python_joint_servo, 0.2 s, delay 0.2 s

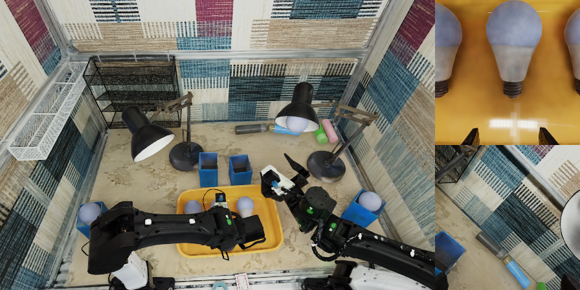R joints 53 54 29 26 32 -42, 277 -102 275, 94 34 -1, 26 -71 65, 89. L joints -74 88 60 -57 -29 -78, 156 61 95, 48 6 -87, 9 -100 -2, 46. Camera -163 71 886, 65 0 -76, 1 -100 0
right.servo_j([0.924, 0.938, 0.508, 0.456, 0.560, -0.729])
right.gripper.move(0.089)
left.servo_j([-1.291, 1.531, 1.053, -0.994, -0.515, -1.353])
left.gripper.move(0.046)

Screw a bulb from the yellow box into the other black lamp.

right.gripper.move(0.090)
left.servo_j([-1.248, 1.559, 0.942, -0.800, -0.502, -1.272])
left.gripper.move(0.045)
